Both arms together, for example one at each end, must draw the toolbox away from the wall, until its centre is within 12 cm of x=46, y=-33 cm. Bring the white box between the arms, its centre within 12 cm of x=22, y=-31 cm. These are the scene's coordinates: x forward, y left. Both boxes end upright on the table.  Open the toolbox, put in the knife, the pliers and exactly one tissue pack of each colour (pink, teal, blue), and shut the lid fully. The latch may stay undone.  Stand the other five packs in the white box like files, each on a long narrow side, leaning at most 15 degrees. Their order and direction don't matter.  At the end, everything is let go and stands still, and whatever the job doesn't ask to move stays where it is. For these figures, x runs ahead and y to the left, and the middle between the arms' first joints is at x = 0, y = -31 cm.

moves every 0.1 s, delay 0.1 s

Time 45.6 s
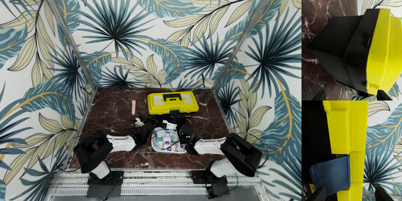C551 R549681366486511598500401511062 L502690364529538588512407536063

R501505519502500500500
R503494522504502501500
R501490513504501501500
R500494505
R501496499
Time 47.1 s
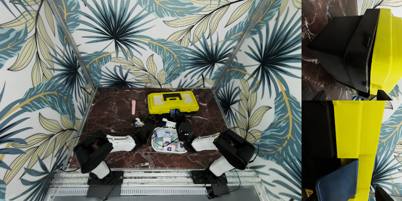C551 R549680370488509599498400509062 L502690364529538588512407536063

R502489494504500501500
R503489494504500501500
R503490494504500501500
R502491495504500501500
R502494498
R502497499
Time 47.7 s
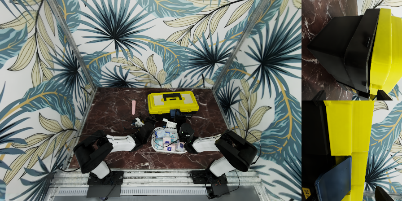C551 R549678369487506599499400506062 L502690364529538588512407536063

R502499500
hold
hold
hold
hold
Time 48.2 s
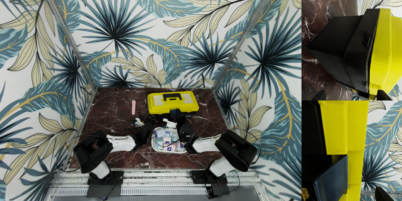C551 R550677369487505599499400505062 L502690364529538588512407536063

hold
R501501499499501499482
R502501497498501499482
R501500497498501499474
R499502496497500498483
R498503498495499497476
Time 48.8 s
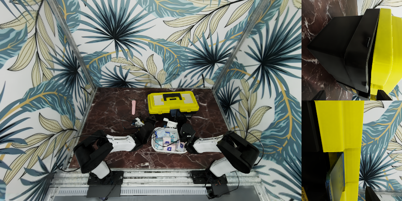C551 R550676368489505599499400504029 L502689364529538588512407536063

R496500500495498496484
R496495503494498497492
R495491505493498498500
R494487507493498499500
R493484508493498500500
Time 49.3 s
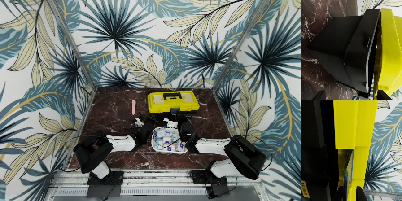C551 R551674368489511599495401510014 L502689364529538588512407536063

R493484509492498500500
R493485509491497500500
R493484509491497501500
R493484509490497501500
R493477511494498502500
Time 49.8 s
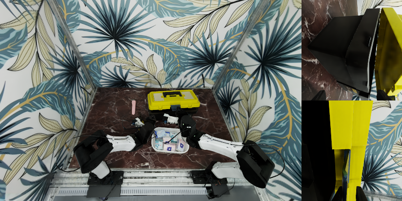C551 R551667371490517598494402517014 L502689364529538588512407536063

R493470513498498504500
R494477509500498504500
R494485505500498503500
R494492503499498503500
R494493503499498503500
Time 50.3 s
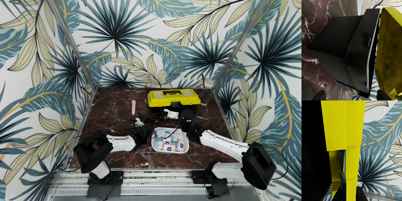C551 R550661374490519598495402519014 L502689364529538588512407536063

R494492503500498503500
R494492503500498503500
R495492502501498503500
R495494502501498502500
R496496501
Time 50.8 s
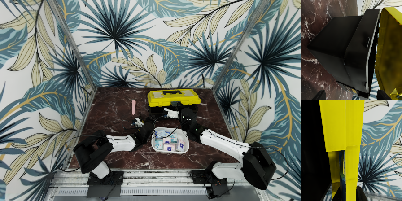C551 R550659374490520598497402520014 L502689364529538588512407536063

R497497501
R498498501
hold
hold
hold
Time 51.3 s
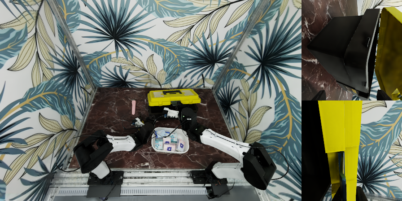C551 R550659375489519598497402519014 L502689364529538588512407536063

L507499511500501499493
L513498521501503499493
L513500528501502498500
L509502526502501498500
R499500500500500500487 L505510515501501499500
R499500500500500500487 L503517506500501500500
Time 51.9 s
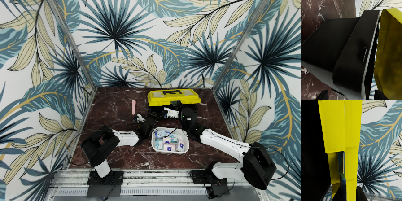C551 R550659375489519597497402519009 L504691372528537589511407535056

R497501505494498498500 L503513500
R495503511488497494500 L502506499
R494494520486496494500 L501503498
R493491524485496494497 L501504498
R494491526485496494497 L500505497
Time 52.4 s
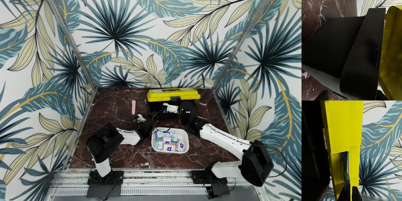C551 R548651382489525596498403525004 L505693374528536589511407535056

R494493528485496494497 L500505497
R495497530485497495497 L500505497
R495500531486497495497 L499505498
R495503532486497495497 L499504498
R495506533486497495497 L499503499
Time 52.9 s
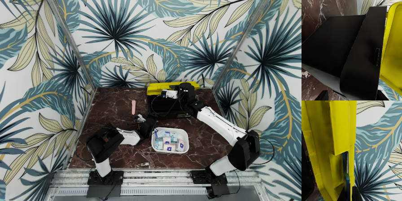C551 R547642396489533594498405533004 L505693374529536589511407535056

R495508535487498496497 L499503499
R496510536488498496497 L499503499
R498506530492499497497 L499503499
R499500525496500498497 L499503499
R500502511497500499497 L499503499
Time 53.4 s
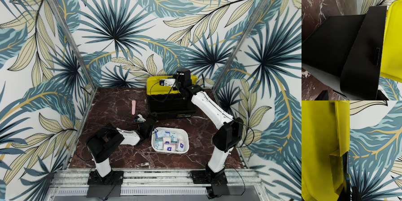C551 R545638413489540591497408540004 L505694373530536589510407534056

R501502504 L499503499
R502502499 L499503499
R502501499 L499503499
R502502498 L499503499
R502502499 L499503499
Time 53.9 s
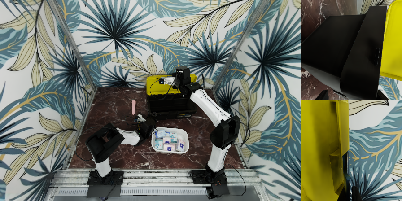C551 R545639415489541591497409541004 L505694373530536589510407534056

R502502499 L499503499
R502501499 L499502500
R501502499 L499502500
R501502499 L499503500
R500502499 L499503500
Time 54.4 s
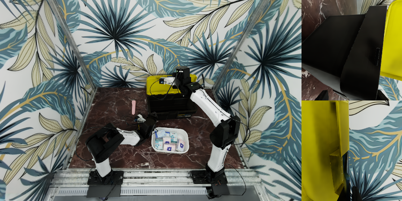C551 R545638415489541590497409541004 L505694373530536588510407534056

L499502500
R500502499 L499502500
R501502499499500499517 L499502500
R501502499499500499517 L499502500
R501502499499501499513 L499502500
R501506499 L499502500
R502506499 L500502500
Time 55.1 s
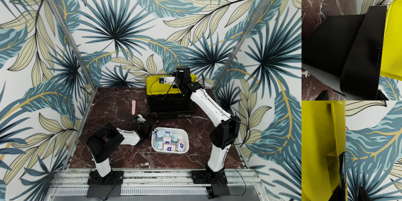C551 R545637415488540591497409540020 L505694373530536588510407534056

R502506499 L499502500
R506504485497503499520
R510500472496504499520
R513504452491506500525
R514504438488507501515
R514522426479509503532 L498494499499499501520
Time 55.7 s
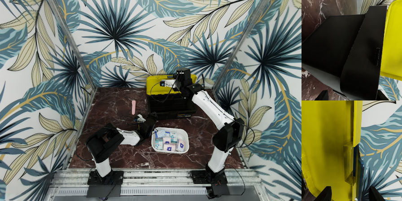C551 R547639407491546588496411546050 L505694373530536588510407534056

R515544419470512504525 L497488499499499501520
R515562417465513504513 L492485487499499501511
R514570417463514504500 L488481476
R514567417463514504500 L485481469502504499500
R512560418465514505500 L486481469502507499500
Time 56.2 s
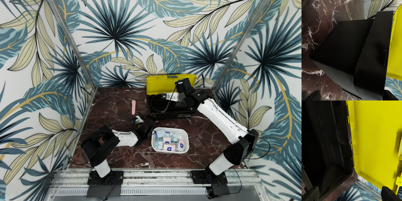C551 R549651378496572570506431572078 L500695369527543586517410540076

R510555418465513506500 L482479491501513501476
R509554417465513506500 L478474513501518501476
R507554418466513506500 L465472533502518502487
R506554419466512506500 L459473539502518503500
R505553421467512506500 L460472540503519505500
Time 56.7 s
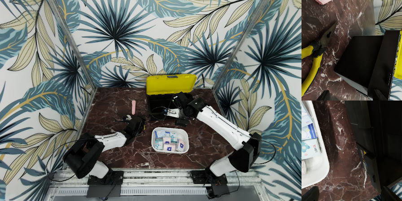C551 R551673347498594534522468592078 L479697371529556578530418548053

R504552424467511506500 L460467543504519506500
R505550438474508504500 L456476545501521517500
R506547452481505502500 L452490546497522528500
R506538467487503500500 L468502538493529539500
R506529478492502499500 L483509529490533545500
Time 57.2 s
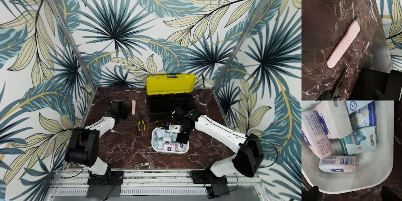C551 R553690328497600506531495595078 L457694389526568569550430551053

R503517486495501499500 L499510523489536548500
R503510489496501499500 L505510521489536549500
R503506489496500499500 L510507524492533546500
R504506488495500499500 L512504529495531543500
R504506488495500499500 L517504532500524531500
